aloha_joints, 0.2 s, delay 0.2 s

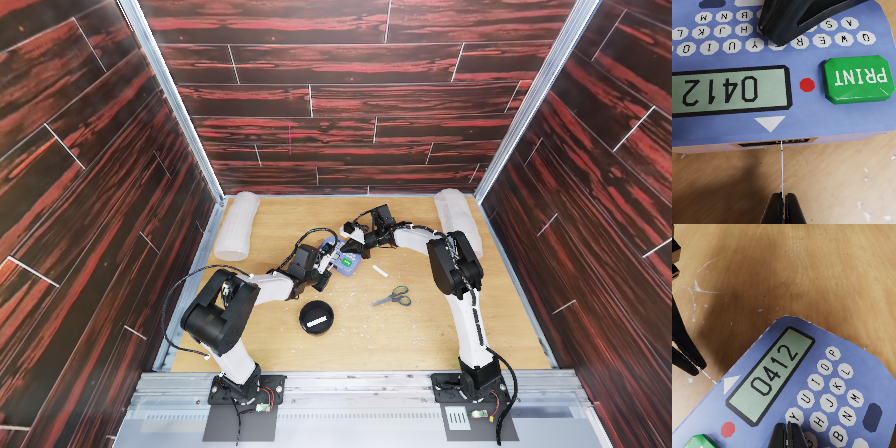R joints 25 132 93 -17 -53 -47, 423 29 59, -1 87 -50, 100 0 -3, 0. L joints -28 96 42 7 7 8, 343 96 35, 53 -43 -74, -63 -78 0, 0. Camera -127 58 876, 63 0 -77, -1 -100 -1
[-0.488, 1.668, 0.729, 0.114, 0.120, 0.136, 0.00, 0.428, 2.299, 1.629, -0.295, -0.930, -0.824, 0.00]

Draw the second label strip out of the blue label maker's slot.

[-0.482, 1.603, 0.640, 0.136, 0.124, 0.142, 0.00, 0.425, 2.326, 1.611, -0.331, -0.876, -0.827, 0.00]
